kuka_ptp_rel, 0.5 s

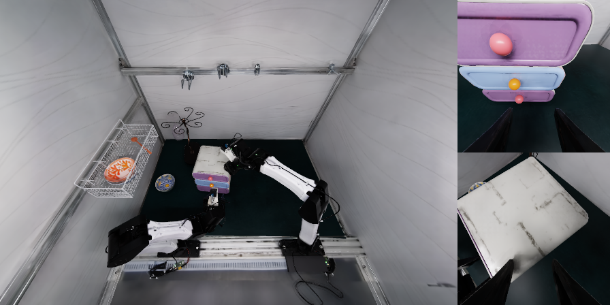R joints 46 108 105 -49 0 0, 349 53 239, 43 44 -79, 72 -70 0, 61. L joints -66 66 15 18 -53 -27, 230 126 120, 93 -13 -35, -14 -99 0, 60. Camera -111 63 903, 64 -1 -77, -1 -100 0

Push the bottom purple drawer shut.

R: PTP_REL {A1 0.08, A2 -1.75, A3 1.53, A4 4.21, A5 0.18, A6 -0.07}
R: GRIP(62.3)
L: GRIP(60.3)
